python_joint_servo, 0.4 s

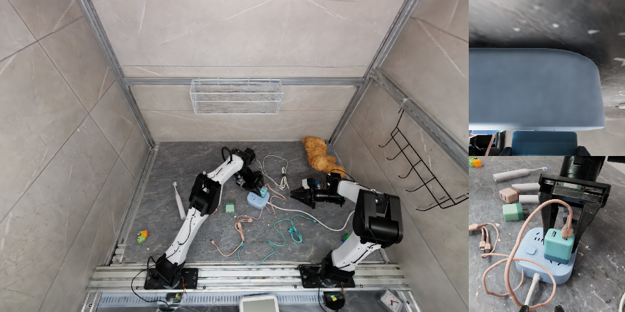R joints -13 99 53 -47 -74 -93, 303 -210 124, 20 94 -27, 98 -21 0, 17. L joints -33 148 134 -72 45 -93, 362 -74 56, -36 -60 -71, 86 -52 1, 41. Camera -121 67 886, 65 -1 -76, -1 -100 1
right.servo_j([-0.229, 1.728, 0.924, -0.813, -1.294, -1.624])
right.gripper.move(0.017)
left.servo_j([-0.568, 2.587, 2.331, -1.265, 0.777, -1.621])
left.gripper.move(0.041)

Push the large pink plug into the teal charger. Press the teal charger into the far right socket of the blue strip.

left.servo_j([-0.569, 2.581, 2.328, -1.266, 0.776, -1.622])
left.gripper.move(0.058)
